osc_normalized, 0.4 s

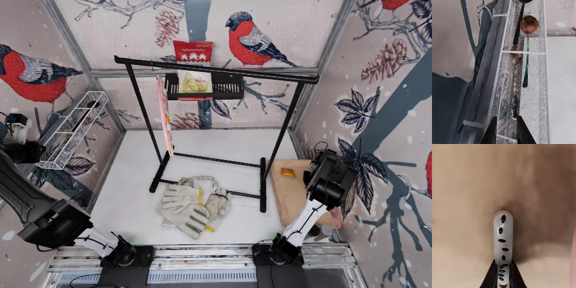R 301 -536 18, -1 0 -100, -34 -94 0, 14. L 263 553 396, 70 21 -68, 12 -98 -18, 21. Camera -128 -58 873, 65 0 -76, -1 -100 -1

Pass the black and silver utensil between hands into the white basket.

[0.000, 0.000, 0.000, 0.000, 0.000, 0.000, 1.00, 0.001, 0.001, -0.003, 0.003, -0.008, 0.005, 0.56]
